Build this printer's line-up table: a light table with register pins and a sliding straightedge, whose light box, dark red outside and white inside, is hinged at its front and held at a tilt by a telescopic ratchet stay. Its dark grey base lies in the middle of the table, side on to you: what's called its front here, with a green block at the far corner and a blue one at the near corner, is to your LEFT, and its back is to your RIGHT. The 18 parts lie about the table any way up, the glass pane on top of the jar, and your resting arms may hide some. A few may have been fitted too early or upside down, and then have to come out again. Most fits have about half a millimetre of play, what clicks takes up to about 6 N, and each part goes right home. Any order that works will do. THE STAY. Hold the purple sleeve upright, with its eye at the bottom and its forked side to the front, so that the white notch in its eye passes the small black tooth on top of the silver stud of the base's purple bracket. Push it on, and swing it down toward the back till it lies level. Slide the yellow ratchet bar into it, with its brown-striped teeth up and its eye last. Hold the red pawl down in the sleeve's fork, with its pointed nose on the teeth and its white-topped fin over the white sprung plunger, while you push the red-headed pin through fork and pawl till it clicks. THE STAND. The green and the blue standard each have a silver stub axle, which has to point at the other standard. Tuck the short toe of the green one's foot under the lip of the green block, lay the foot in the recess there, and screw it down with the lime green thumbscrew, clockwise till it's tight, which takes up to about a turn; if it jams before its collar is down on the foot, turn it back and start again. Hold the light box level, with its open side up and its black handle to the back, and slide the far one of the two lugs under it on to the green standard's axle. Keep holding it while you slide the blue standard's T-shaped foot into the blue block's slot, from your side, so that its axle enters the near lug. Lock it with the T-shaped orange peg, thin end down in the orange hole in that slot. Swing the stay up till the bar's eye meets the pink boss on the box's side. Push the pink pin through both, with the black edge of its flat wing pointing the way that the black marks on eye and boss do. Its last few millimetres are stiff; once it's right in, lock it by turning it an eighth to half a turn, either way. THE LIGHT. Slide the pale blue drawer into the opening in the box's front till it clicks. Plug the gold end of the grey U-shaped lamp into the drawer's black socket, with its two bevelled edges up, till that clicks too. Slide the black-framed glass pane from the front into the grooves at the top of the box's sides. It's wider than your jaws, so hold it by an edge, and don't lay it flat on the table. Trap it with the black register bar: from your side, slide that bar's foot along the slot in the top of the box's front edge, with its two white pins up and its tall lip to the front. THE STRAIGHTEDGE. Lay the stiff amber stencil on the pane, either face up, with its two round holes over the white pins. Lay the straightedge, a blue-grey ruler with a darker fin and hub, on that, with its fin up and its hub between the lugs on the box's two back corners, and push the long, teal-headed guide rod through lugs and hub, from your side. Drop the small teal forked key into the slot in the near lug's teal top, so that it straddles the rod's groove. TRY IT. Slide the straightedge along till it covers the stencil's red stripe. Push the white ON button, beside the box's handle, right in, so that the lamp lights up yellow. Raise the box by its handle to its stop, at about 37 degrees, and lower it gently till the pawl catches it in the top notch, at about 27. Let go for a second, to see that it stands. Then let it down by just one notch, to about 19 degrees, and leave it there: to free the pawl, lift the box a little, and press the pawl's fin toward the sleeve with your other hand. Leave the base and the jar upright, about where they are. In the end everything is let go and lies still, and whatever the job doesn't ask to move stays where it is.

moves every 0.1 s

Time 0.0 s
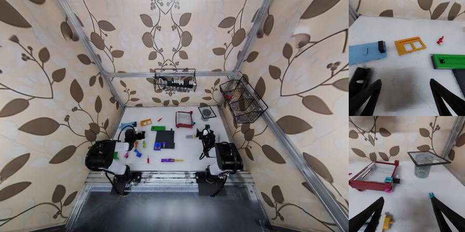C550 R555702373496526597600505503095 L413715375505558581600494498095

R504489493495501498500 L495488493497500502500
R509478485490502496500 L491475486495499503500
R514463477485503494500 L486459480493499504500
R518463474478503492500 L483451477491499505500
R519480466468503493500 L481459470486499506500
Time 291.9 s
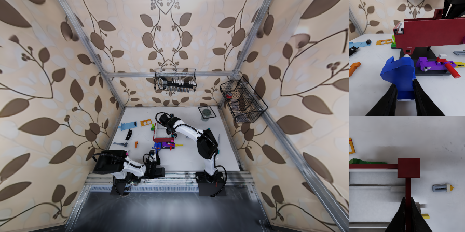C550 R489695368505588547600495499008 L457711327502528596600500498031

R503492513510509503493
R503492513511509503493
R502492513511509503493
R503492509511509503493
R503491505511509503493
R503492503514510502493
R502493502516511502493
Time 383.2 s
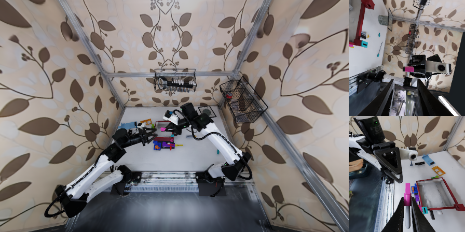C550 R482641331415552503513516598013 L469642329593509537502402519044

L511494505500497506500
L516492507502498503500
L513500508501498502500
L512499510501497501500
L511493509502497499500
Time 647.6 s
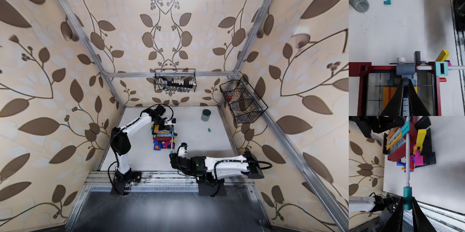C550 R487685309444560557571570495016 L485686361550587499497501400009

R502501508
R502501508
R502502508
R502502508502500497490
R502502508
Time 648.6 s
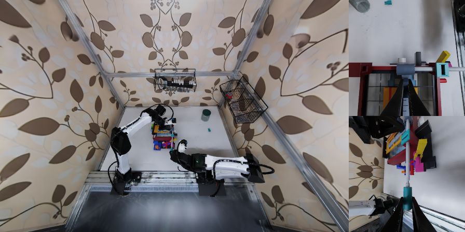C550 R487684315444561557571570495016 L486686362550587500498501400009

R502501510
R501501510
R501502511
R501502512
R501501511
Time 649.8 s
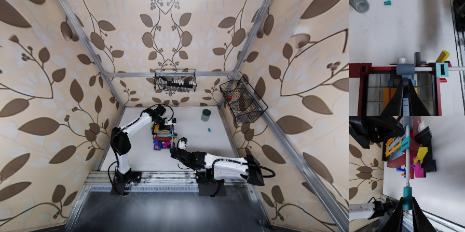C550 R488685318444561557572570496016 L486686361550587500497501400009

R501501503
R501500503
R501500502
R501500502
R501499505
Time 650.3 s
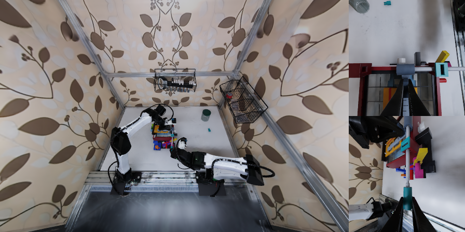C550 R488685319445561557573569496016 L486686361550586499497501400009

R501499508
R501499508
R501498507
R501498507
R500498507
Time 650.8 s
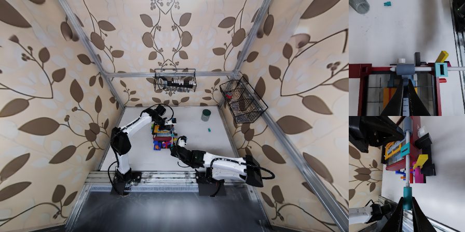C550 R488685322446561558573568496016 L486686361551586499497501400009

R500498507
R500498507
R500498506
R500498507
R500498507
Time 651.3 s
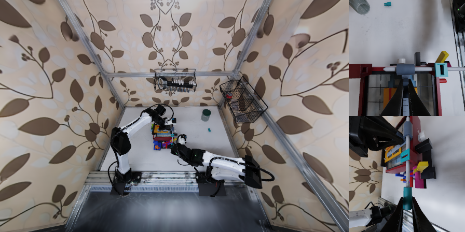C550 R488685325446560559573568496016 L486686362551586500497501400009

R500498506
R500498506
R500498507
R500498506
R500498506
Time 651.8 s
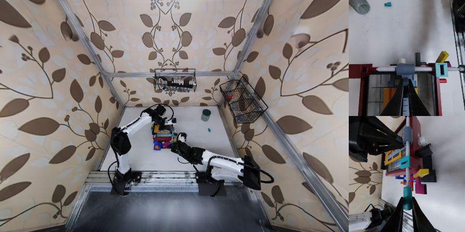C550 R488685328446560559572569497016 L486686362551586500497501400009

R500498506
R500497506
R500498507
R500497507
R500498507
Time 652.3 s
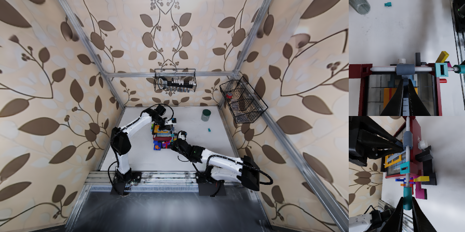C550 R488685332446560559572569497016 L486686362551586500497501400009

R500497507
R500498507
R500497506
R500497507
R500497507
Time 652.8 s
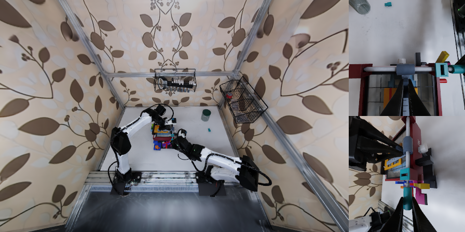C550 R488685335446560559572569497016 L486686362551586500497502400009

R500497507
R500497508499500501490
R500496509500501501490
R500496509
R501495510501503501490
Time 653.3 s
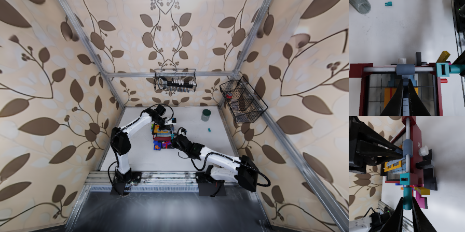C550 R489685337445560558572569497016 L486686362551586500498502400009

R501494511501503501490
R501493511502503501490
R501493510502503501490
R501493509501503501490 L500500498
R501493509501503501490
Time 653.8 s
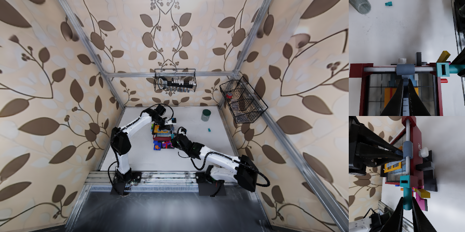C550 R489685337445560558572569497016 L486686362551586501498502400009

R501493508501503501490
R501493508501503501490
R501493508501503501490
R501493508502503501490
R501493508501503501490
R501493508501503501490
R501493508501503501490
R501493508501503501490
R501493508501503501490
R501493508501503501490
R501493508501503501490
R501496503501501501527 L500499500500500500527
R500500498500499500527 L500499501501500499527
R499500497499499500522 L501498503501500499520
R497499494 L504494509504500497500
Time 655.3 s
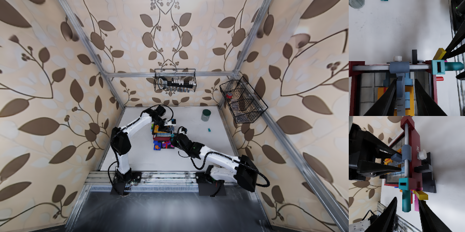C550 R489685339446560559573568497041 L485688360549587497497498400034

R504492487 L500487510505500497500
R512485481 L496479511505500497500
R534485484500499493500 L485473508505498496500
R552488489501499486500 L476468506505496495500
R568498497499499477500 L460467502505490491500
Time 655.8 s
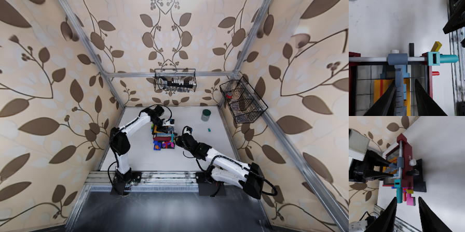C550 R502681339455562565578562495042 L479687358546589494499493400035

R576504501496498472500 L448465496506486488500
R571505500494495474500 L438465491508482484500
R562506496491491477500 L436464493510480481500
R550509496490487482500 L436466495513478479500
R542509500490486486500 L437467497515478479500
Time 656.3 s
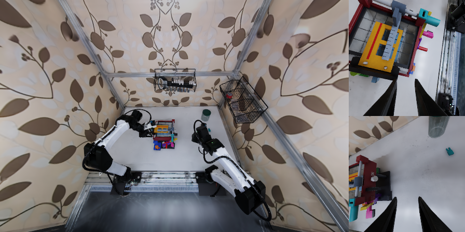C550 R536685346485576564593532483042 L448683347555583505528487405035

R537516510491484488500 L441469498517480481500
R535520521493482490500 L445470499519482483500
R532526534495481491500 L450472498519485486500
R528527546498479493500 L453474495519487488500
R526526555502479494500 L456475495519488490500
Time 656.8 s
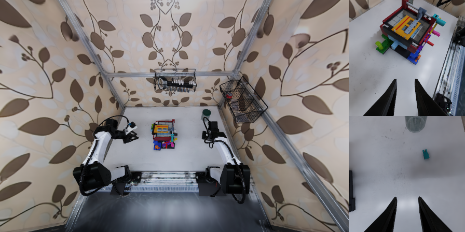C550 R559702355498588547599509486042 L423678342562572532555489417035

R527519563506479495500 L457477494519488492500
R529517567508481496500 L459478493520489494500
R530518569507482496500 L460479493520489495500
R525515562507483497500 L475481497518495498500
R520512555507485499500 L490483502515500500500
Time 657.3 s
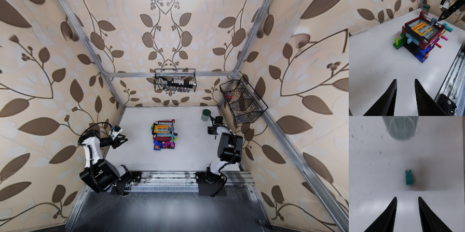C550 R578717375503590544600497499042 L407675337560562551569492428035

R504501537507487502500 L499485505512503502500
R492494524506490504500 L498487507510502502500
R483489514505492506500 L496488508510501502500
R482489512505494507500 L496488509510500502500
R482490510504495508500 L496489508508500503500
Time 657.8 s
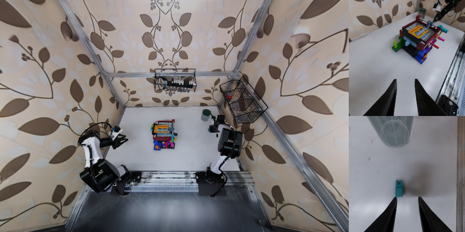C550 R583719380504589546600494504042 L408674337562559552567495426035

R482491510504495508500 L495491507507499503500
R483492508503495507500 L495493506505499503500
R485495505502496506500 L496495504504499503500
R488498501501497505500 L498497502
R492500499500499503500
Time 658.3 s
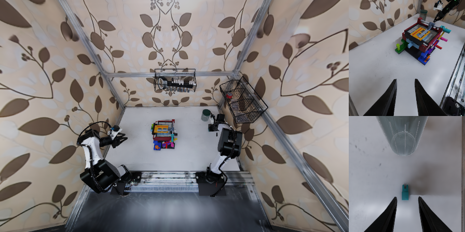C550 R579716383497587550600499508042 L407672339560557555567501426035

R496501498
R499501498
R500501498
R501501498
R501501498
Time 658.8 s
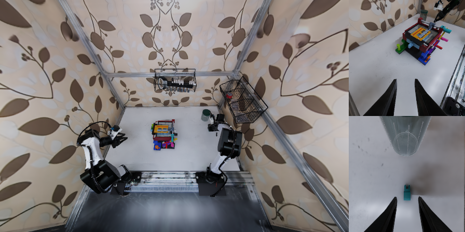C550 R579717383496587550600500509042 L407672339560557556568501426035

R501501498
hold
hold
hold
hold
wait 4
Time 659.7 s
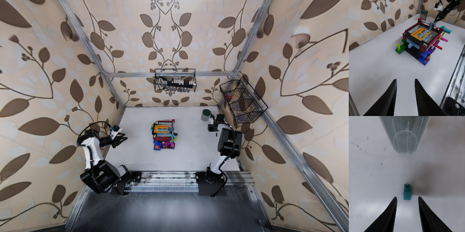C550 R579717383496587549600500508042 L407672339560557556568501426035

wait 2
R500498501
R500506504499500500500
R499513506498501500500
R499514507
R499518509
R500517511
R500515513
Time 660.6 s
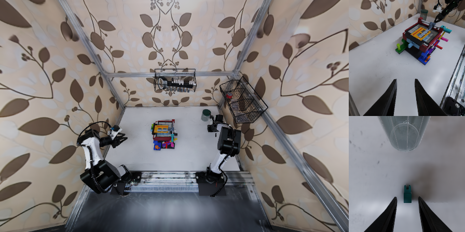C550 R578721383497588547600500507042 L407672339560558556568501426035

R500511512
R500510512
R501509513
R501511513
R500512513
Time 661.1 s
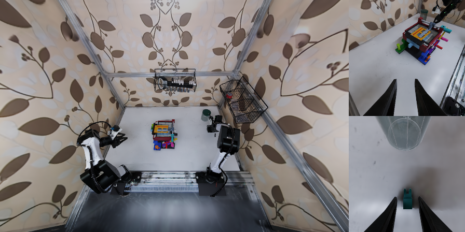C550 R578725384497589546600500507042 L407672339560558556568501426035

R500509514
R500505513
R501503512
R501501511
R501502511
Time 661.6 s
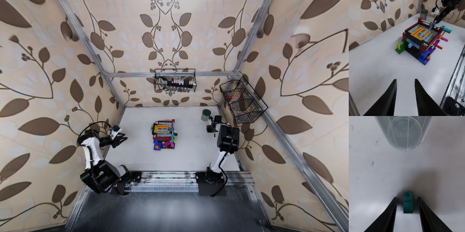C550 R578726385497589546600500507042 L407672339560558556568501426035

R501502510
R501502508
R500501504
R500501502
hold
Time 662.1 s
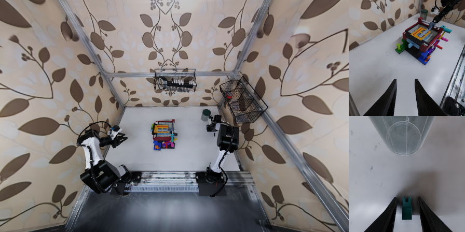C550 R578726387497588548600500507042 L407672339560558556568501426035

hold
hold
R500501499500500500460
R500501499500500500460
R500501499500500500481
